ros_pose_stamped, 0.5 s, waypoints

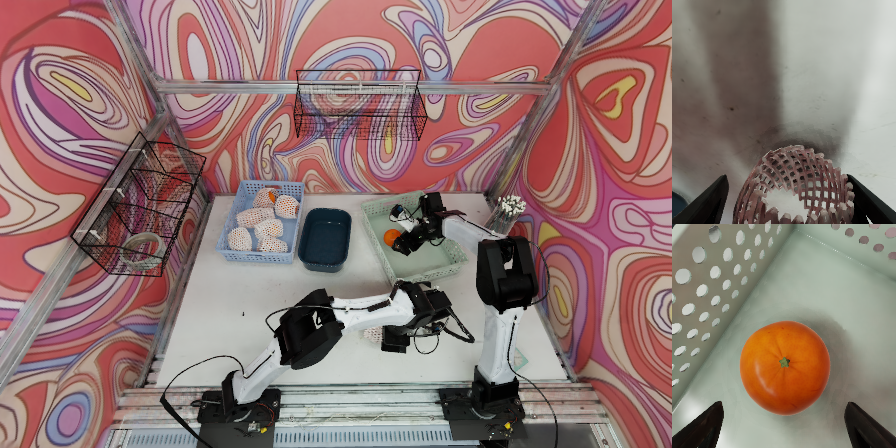R 481 -168 49, 36 38 -85, 72 -69 -1, 83. L 179 -84 40, 21 13 -97, -98 9 -19, 84. Camera -130 63 885, 63 0 -77, -1 -100 0
right_pose: {position: {x: 0.4806, y: -0.1682, z: 0.0488}, orientation: {x: -0.886, y: -0.376, z: -0.249, w: 0.112}}
right_gripper: {position: 0.0830}
left_pose: {position: {x: 0.1790, y: -0.0837, z: 0.0397}, orientation: {x: -0.673, y: 0.729, z: -0.021, w: 0.122}}
left_gripper: {position: 0.0840}

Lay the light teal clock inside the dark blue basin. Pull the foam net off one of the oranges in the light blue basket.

right_pose: {position: {x: 0.4517, y: -0.1881, z: 0.1136}, orientation: {x: -0.892, y: -0.367, z: -0.242, w: 0.109}}
right_gripper: {position: 0.0831}
left_pose: {position: {x: 0.1716, y: -0.0834, z: 0.1108}, orientation: {x: -0.678, y: 0.725, z: -0.026, w: 0.119}}
left_gripper: {position: 0.0846}
